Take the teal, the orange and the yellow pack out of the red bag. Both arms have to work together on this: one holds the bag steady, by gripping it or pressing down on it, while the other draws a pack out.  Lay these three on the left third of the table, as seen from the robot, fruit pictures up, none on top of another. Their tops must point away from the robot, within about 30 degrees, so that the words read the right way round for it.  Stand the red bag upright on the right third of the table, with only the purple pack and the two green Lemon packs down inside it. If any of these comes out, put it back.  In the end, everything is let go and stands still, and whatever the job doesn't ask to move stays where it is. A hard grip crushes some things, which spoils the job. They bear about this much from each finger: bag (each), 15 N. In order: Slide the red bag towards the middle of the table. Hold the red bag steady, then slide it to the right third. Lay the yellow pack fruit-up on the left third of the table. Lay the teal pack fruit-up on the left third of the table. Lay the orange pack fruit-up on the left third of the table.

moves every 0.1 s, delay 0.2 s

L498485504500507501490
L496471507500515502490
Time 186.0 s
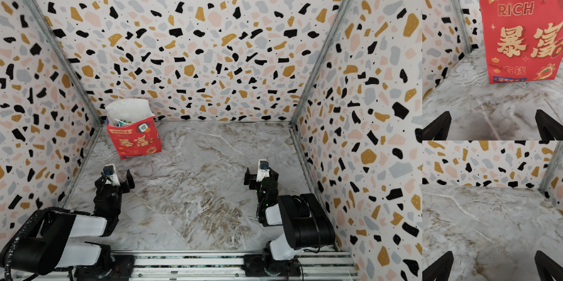C550 R556696376503524597600496498094 L400691369474520594597507525094

L496457511501521503484
L504457513499527504489
L512468514494531505485
L516473513492533505490
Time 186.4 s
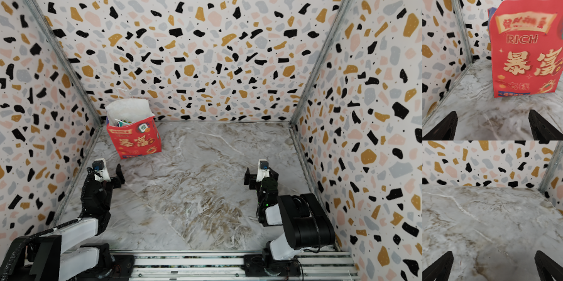C550 R556696376503524597600496498094 L394676372483513598598507517074

L519468516493533504486
L520462518495533504491
L522459523496532504487
L521460526496530503491
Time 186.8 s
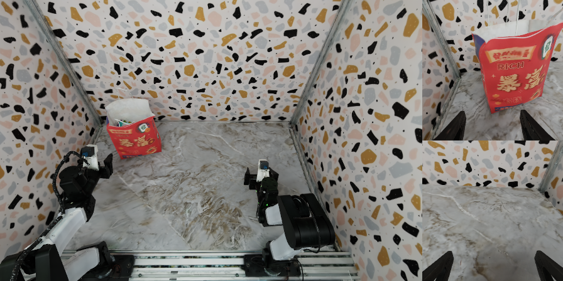C550 R556696376503524597600496498094 L394661380510516598598512488054

L522458527496529503488
L520456527496527503492
L516472515497520502495
L512490503497513501500
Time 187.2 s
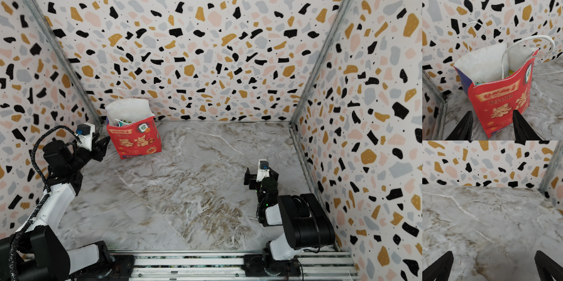C550 R556696376503524597600496498094 L398644391534517593592516464040

L509507495496507499500
L505507496496504499500
L503503498498503500500
L503502498499503500500
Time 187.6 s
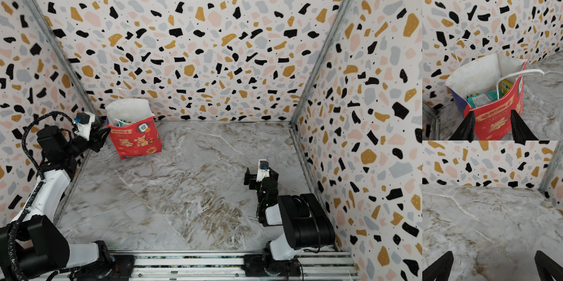C550 R556696376503524597600496498094 L400644391540519590589515457040

hold
hold
hold
L499498501
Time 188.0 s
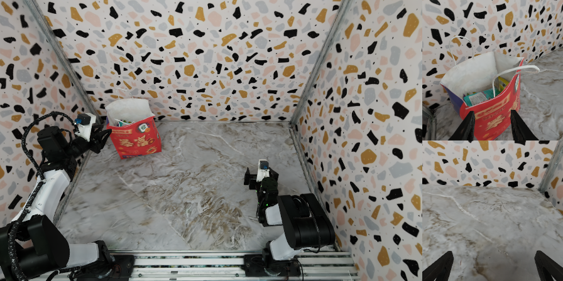C550 R556696376503524597600496498094 L401644391542520589588514455040

L499498501
L499497501
L500497501
L500497501
hold
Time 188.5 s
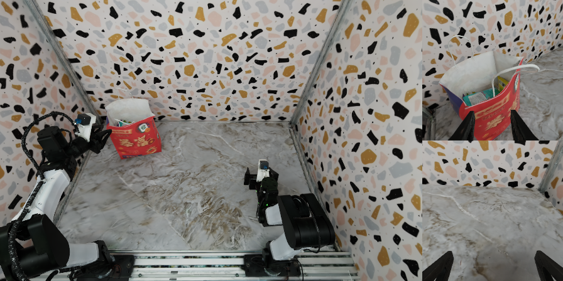C550 R556696376503524597600496498094 L401644391542520588588514455040

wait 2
L505502512
L510505521
L509504521
L509503520501499501493
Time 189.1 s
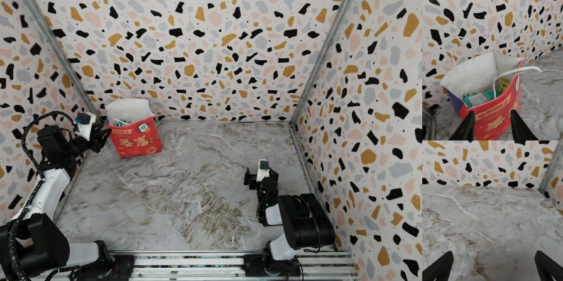C550 R556696376503524597600496498094 L401645393543520588588514454040

L505498519502498501493
L505497519503498501500
L505499517
L504499513501498500494
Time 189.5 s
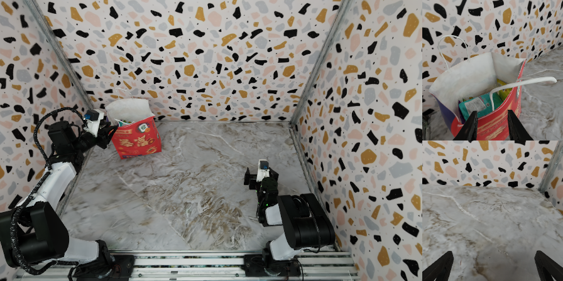C550 R556696376503524597600496498094 L405647400544521587587515453033

L503498512501498499494
L503496511502497499500
L503498511
L503499511
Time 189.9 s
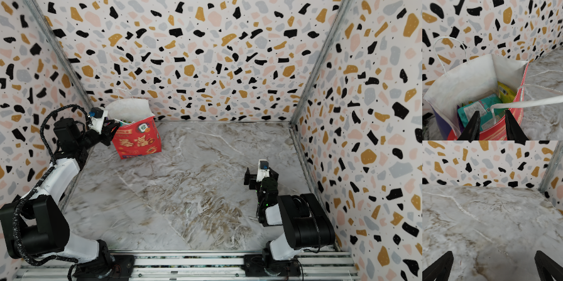C550 R556696376503524597600496498094 L406648403544521587587516453028

L502498509
L501497507
L500497504
L500497503501498499484
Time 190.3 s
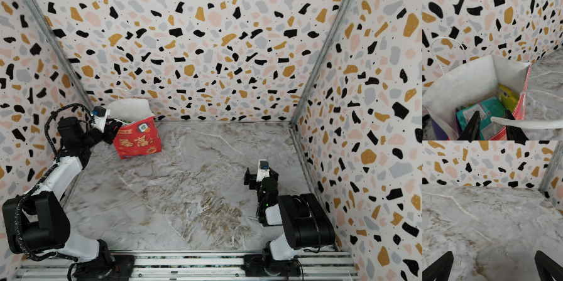C550 R556696376503524597600496498094 L407648405543521588587516453028

L500497503501499499484
L500498503500499499491
L500498502
hold
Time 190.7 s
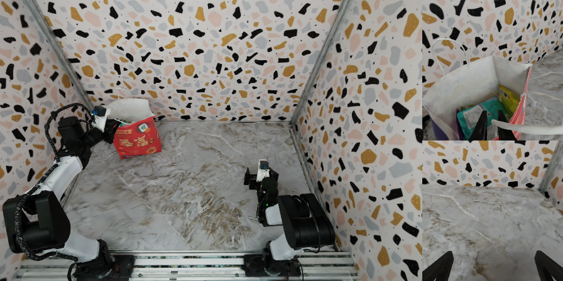C550 R556696376503524597600496498094 L407648405543520588587516454012

hold
L500500500500499500494
L500500500500500500494
hold
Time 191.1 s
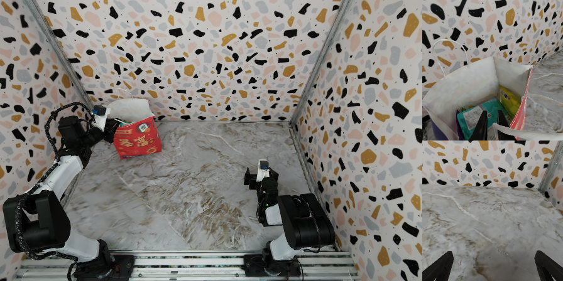C550 R556696376503524597600496498094 L408647406543520588587515454006

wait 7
L506491494
L512481487
L520480476500499500500
L530479466
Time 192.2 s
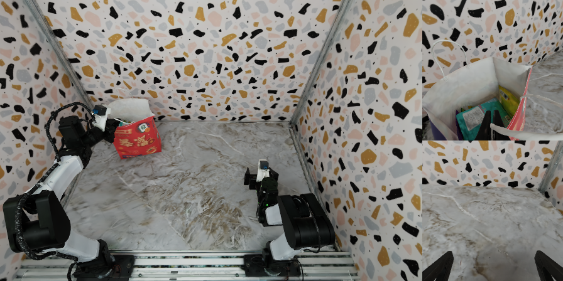C550 R556696376503524597600496498094 L408648406542521588588515455005

L532479463
R491493494502495498495 L535479461504502499500
R482485488505491496495 L535479462505501499500
R477480484506488495500 L534480463506501498500
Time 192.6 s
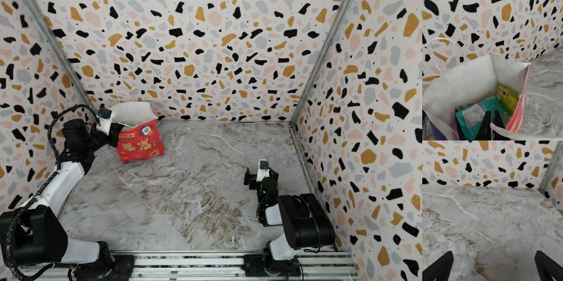C550 R556696375503524597600495499090 L416647396539526589589515457005

R471475483508486494494 L535479462506501498500
R470476483507485493494 L534479462507501497500
R471481483506485492500 L532478464507501497500
R471483482505485492494 L532478464507500496500
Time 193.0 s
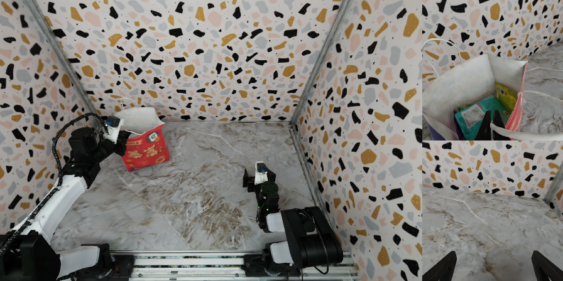C550 R549689371492516598599491509084 L425648387537527589589516457005

R470485481505484491494 L531477464507500496500
R471486481504485492500 L529478465507499496500
R471486481504485492494 L528477465508499496500
R471487480504485491494 L528477465508498495500
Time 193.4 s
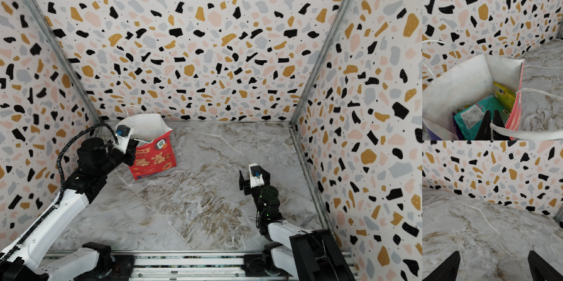C550 R540680365477507597595482524077 L436648374537529588588518457005

R472489481503485491500 L525477468508498495500
R472489481504485491494 L524476467508497494500
R471488481504485491495 L523475468508496493500
R471486482504485492500 L521475469508496493500
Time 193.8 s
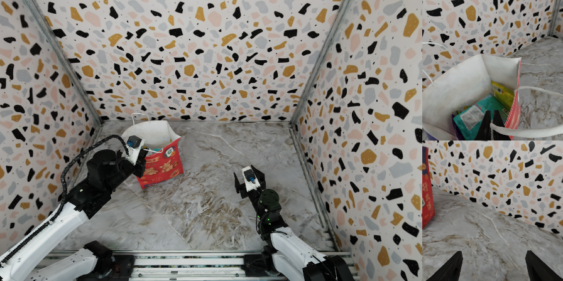C550 R532674359463503593589473536069 L447648364537530588588520456005

R469480481506485491494 L521476470508495492500
R468474481507484491494 L520476470508494491500
R472476484507486492500 L514476476508494491500
R472475483507486492494 L508480483508494491500
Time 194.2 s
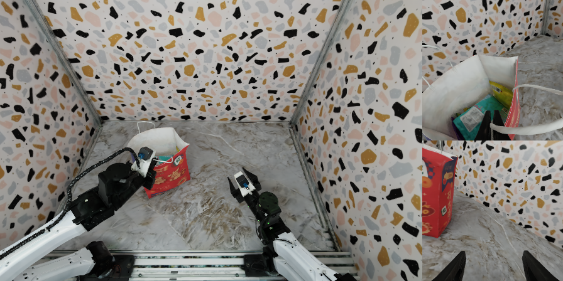C550 R522669353449501586580464548062 L457648352537529588587523456005

R470476481507485492494 L502484490507494490500
R473477482507486493500 L499486494507494491500
R473473481508485493495 L501490494506496491500
R471472480508485492495 L503495492506497492500
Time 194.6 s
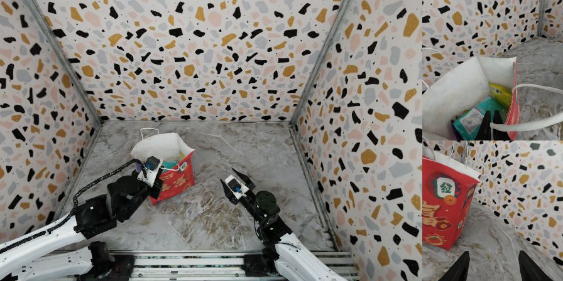C550 R514664348437500578570455556055 L460648349535526590588523459005

R473474481508486494500 L504497492505498492500
R473472479509485494494 L503496494503499493529
R472473479509485493494 L501496496502500494529
R475474481508486494500 L500497497501501496516
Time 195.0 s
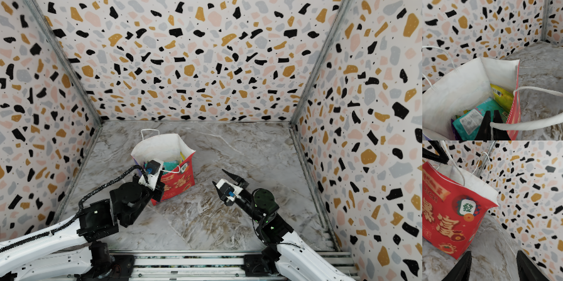C550 R506657342426500568557447562048 L461648347534521592590520462025

R476473481508487494494 L497498491
R479480483507488494494 L495498487
R479481484506488494500 L493499485
R483482486506490496500 L490501487
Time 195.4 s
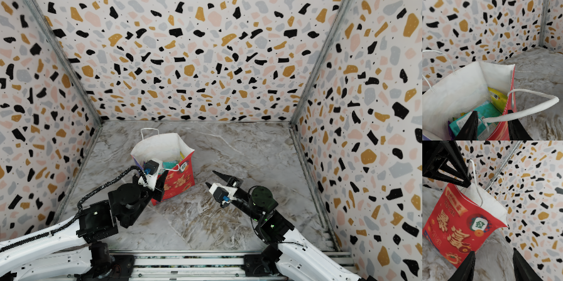C550 R498650337418500557546439565041 L461645345537519591590517460033

R487484489505492497500 L491504491499498502500
R492488491503495498500 L491504491499498503500
R496490494502497499500 L491503491499498503500
R497491496 L491502490
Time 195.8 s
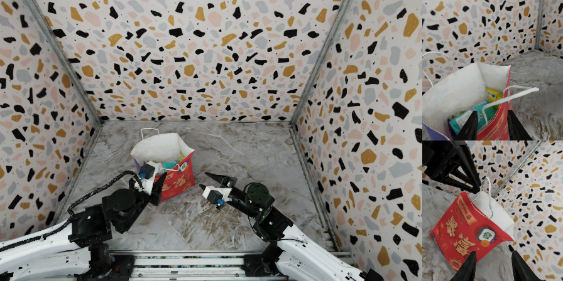C550 R495649335415502552539436566041 L460644342537518591590517460033

R498490497 L490500490
R498489497 L490499491
R498489497502498502500 L490498491
R499490497 L491498493
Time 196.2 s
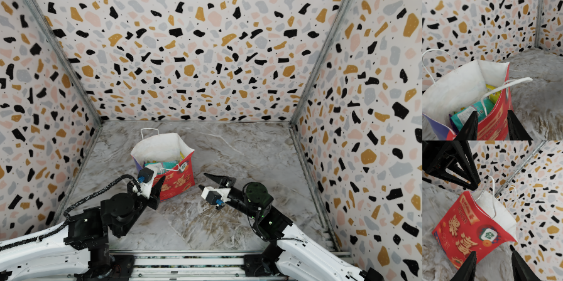C550 R495649335414503551538435566041 L460644339537519591590518460033

R499494498 L492500496
R500495499 L493501498
R500496499 L494501499
R500498499 L495501499
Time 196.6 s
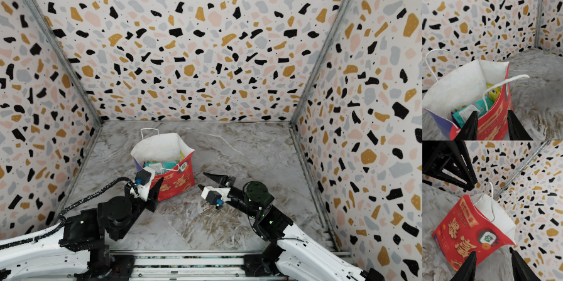C550 R494647335414502550537435566041 L459644338536519591590518460033

L495500499
L496500499
L497500499
hold
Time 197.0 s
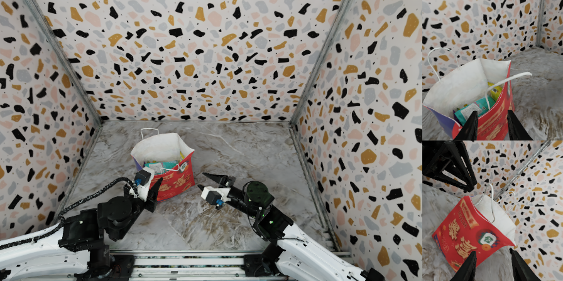C550 R494647334413502550537435566041 L457644337535520592590518461033

hold
hold
hold
hold
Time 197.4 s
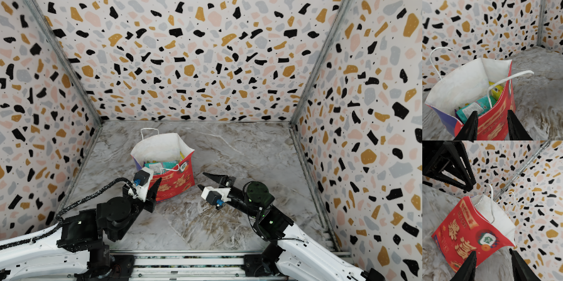C550 R494646334413501550537435566041 L457644337535520592590519462033

hold
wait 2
L497497499495498488500
L493493498490496477500
R491504505498507507500 L490491497486495468500
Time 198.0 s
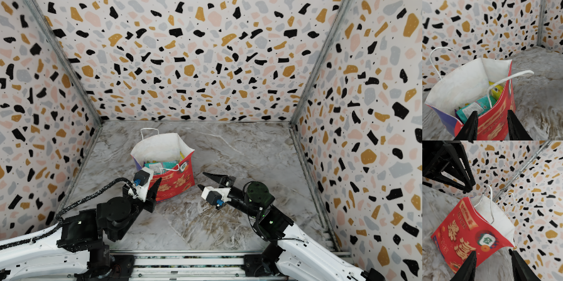C550 R494646334413501550537435566041 L457643337535520592592514462033

R481508510496514514500 L489491497484494464500
R474511517494520520500 L490495497481495464500
R477512527493526523500 L491498498480495464500
R484498533495528525494 L491499498479495464500
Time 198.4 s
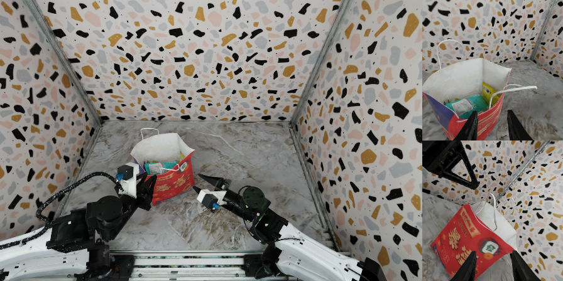C550 R484652333416496554546441566041 L453638336536520591592475469033

R490485533498527527494 L491501497478495464500
R492472536501521524500 L491501497476494465500
R489466537502514519500 L491502498475494466500
R489466534502509515493 L491503498473493468500
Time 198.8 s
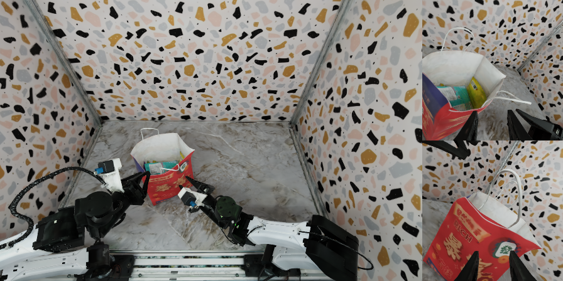C550 R476656342430488570566451557035 L448635336538523590576437484033

R489475530502505510493 L492506498471494469500
R494489521500503505500 L495510499467494475500
R497498512 L498514501463495480500
R500500506 L504521506459499491500
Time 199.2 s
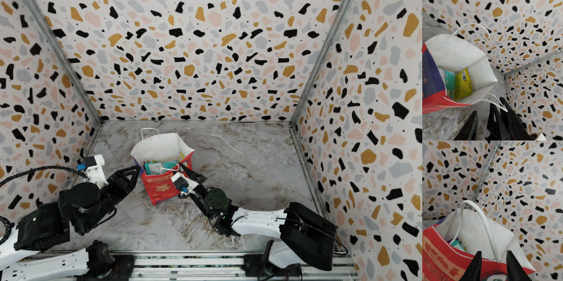C550 R472648350436480574573457552029 L443631337538532587551415509033

R500500505 L507528509456503500500
R500500505499501500484 L511535515457513509500
R500500505500501500484 L513539517459522513500
R499500505500501500486 L510540522465532513500
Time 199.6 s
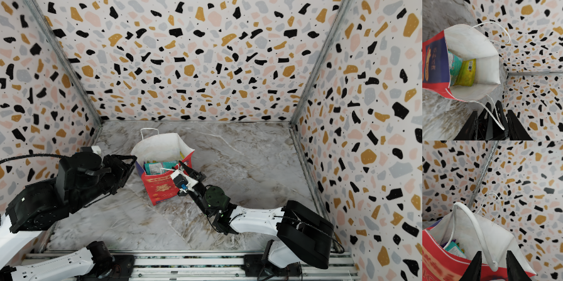C550 R472648350436479574574457552017 L443633346534561571548424543033

R499502504499501499494 L509538526470540511500
R499502502 L507525510480534505500
L510515494488527501500
L511508481494519499500
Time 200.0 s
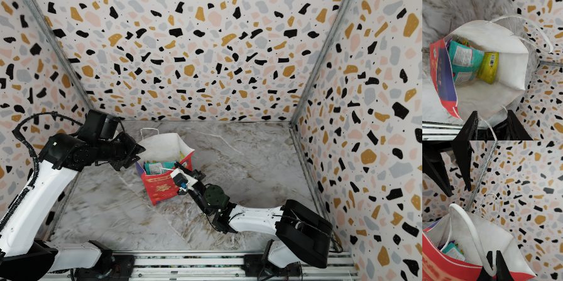C550 R472648351436480574574457552005 L442643359538582543566444549033

L507502485497512498500
L504501490498507499500
L503501492498505499500
L501501495499503499500
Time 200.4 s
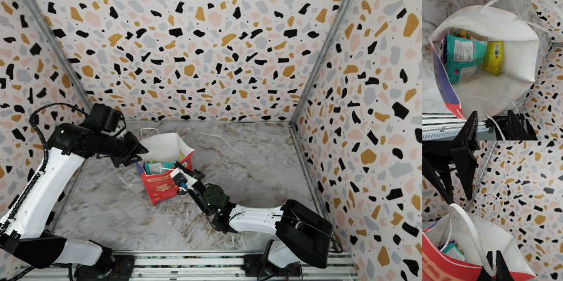C550 R472648351436480574574457552005 L444644356543583535571445544033

L500500497
hold
hold
L500502501
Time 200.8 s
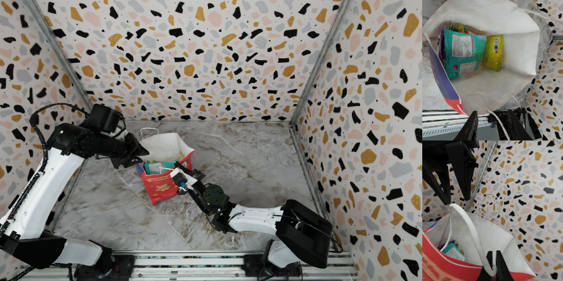C550 R472648351436480574574457552005 L445644354545583534572444541033

L500503501
L500503501
L499503501
L499503501
L500502501
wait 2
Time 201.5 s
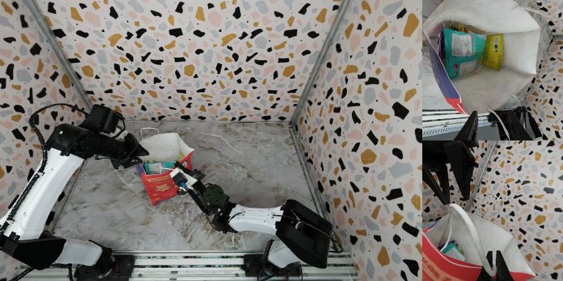C550 R472648351436480574574458552005 L445644354545583534572444542033

hold
L509511506498498500508
L519521511496498501508
L524526513495497501500
L528529518494497500507
L528530521494496500507
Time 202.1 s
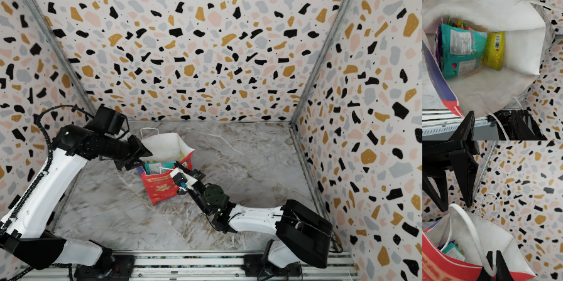C550 R472648351436480574574458552005 L449649354545584530572446544040

L525527520495496500500
L527528519496498498500
L528529518497499496500
L524523515498500496500
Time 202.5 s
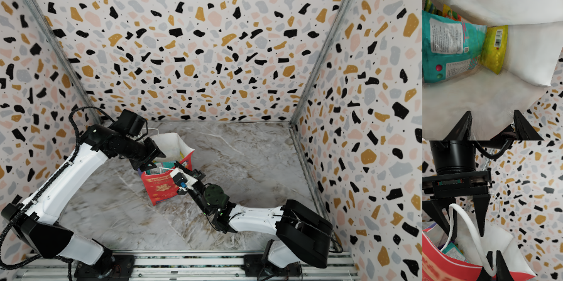C550 R472648351436480574574457552005 L458659359544586525571449549047

L526525516498502494500
L528526517497503491500
L525523513497504492500
L526526510497502490500
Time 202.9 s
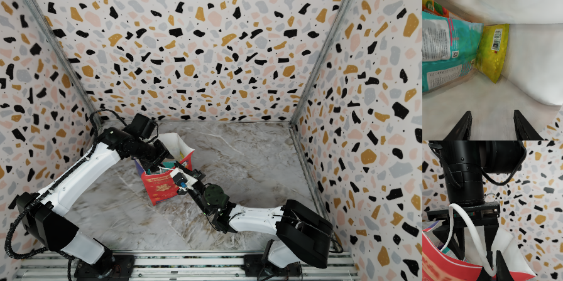C550 R472648351436480574574457552005 L463666363547585523569448550047

L525523507498501490500
L525523505498500489500
L520513506499500491500
L519511506499500492500
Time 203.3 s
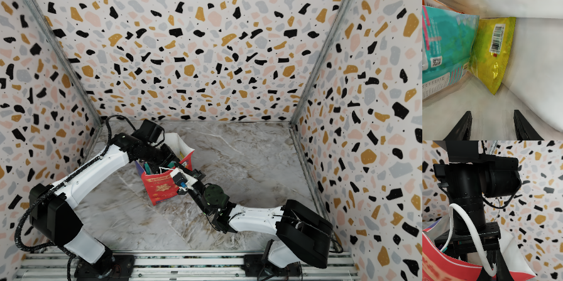C550 R472648351436480574574457552005 L469676364554582520565445552047

L518510505498500493500
L517513503497500493500
L515515502496501494500
L514513501497501495500
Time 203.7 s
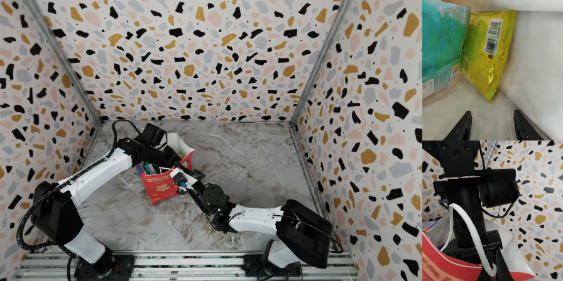C550 R472648351436480574574457552005 L472679366558579520561442554047

L513511501497501495500
L513510501497501495500
L512511501497501495500
L511511500497501496500
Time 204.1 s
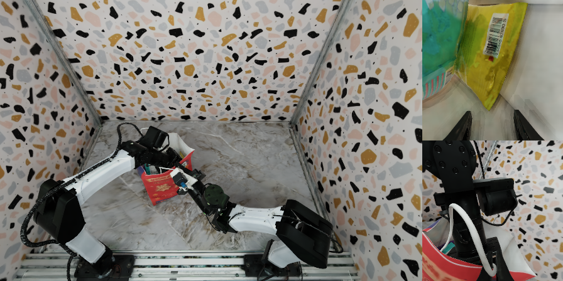C550 R472648351436480574574457552005 L474681366561577519559440555047

L510509499498501497500
L508506499498501498500
L507504499
L506504499
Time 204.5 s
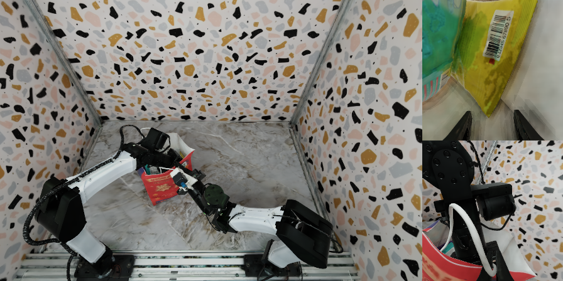C550 R472648351436480574574457552005 L475683366562576519557439556047

L506505499
L506505499
L505504499
L503501499
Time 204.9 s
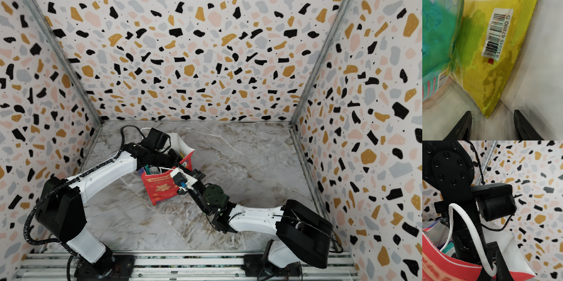C550 R472648351436480574574457552005 L476683366563576518557440556047

L502499500
R500497498 L502499500
R500497498 L502499500
R500497498 L502499500
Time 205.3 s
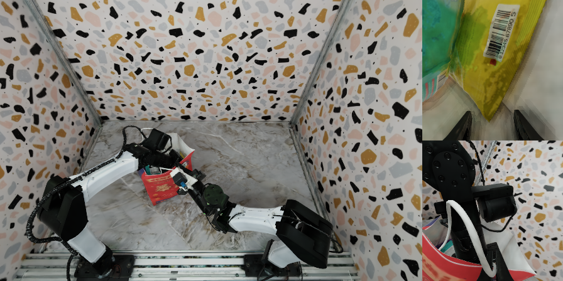C550 R472649351437481575574457552005 L476684366563576517557440557047

R500497499 L502499500
R500497499 L502499500
R500497499 L502498500
R500497499 L502498500
R500498499 L501498500
R500498499 L501498500
R500498499 L501498500
R500497499 L501498500
R500498499 L501498501
R500498499
R500498499 L501498501
R500498499
R500498499
R500498500501499501509 L501506501
R500498500501499501509 L501513501499500501500
R500497500501500501496 L499519501499500502500
R501497502501501501493 L497525500499499504500
L490522502504499511500
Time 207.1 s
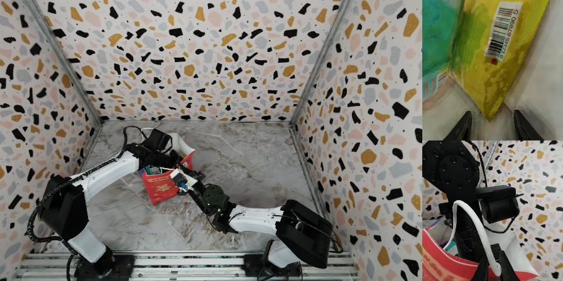C550 R472649351436480574574457552007 L477685366563576516557441557047

L482517503508499517500
L476515504511500522493
L472512503512502525493
L470509502513505525500
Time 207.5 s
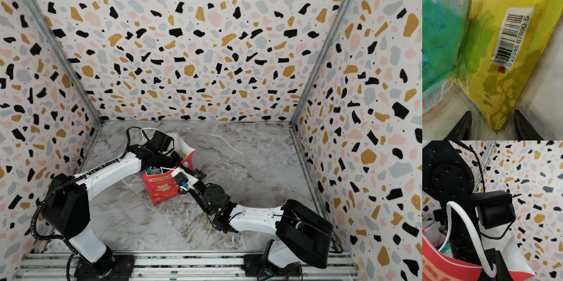C550 R473648352437480575574457552005 L476688368556580521563443553043

L469508501514509526500
L471508500512508523500
L470507500513510523490
L471506501513511523490
